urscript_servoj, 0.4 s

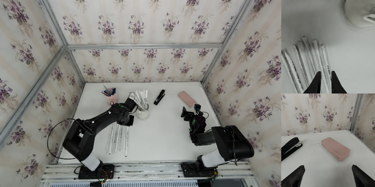R joints 3 89 12 66 11 4, 364 -314 118, 98 -13 -17, -14 -99 -4, 84. L joints -33 94 64 -49 -3 -22, 279 136 79, 19 -6 -98, -18 -98 3, 17. Camera -126 51 877, 65 -1 -76, -2 -100 0
servoj([0.0507, 1.5573, 0.2109, 1.1551, 0.1935, 0.0684]) # right
rq_move(0) # right
servoj([-0.5705, 1.6422, 1.1177, -0.8491, -0.0490, -0.3927]) # left
rq_move(203) # left

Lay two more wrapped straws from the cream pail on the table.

servoj([-0.6138, 1.3658, 0.9096, -0.5297, -0.0641, -0.0217]) # left
rq_move(202) # left
